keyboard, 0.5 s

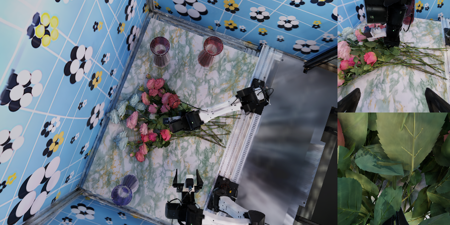R 66 1152 24, -20 98 1, 0 -1 100, 1. L 86 991 -222, 1 47 88, 100 0 -1, 92. Camera 1210, 0 100 6, 100 0 0

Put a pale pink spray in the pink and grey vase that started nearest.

R> d4 r73 w7 j10 x1
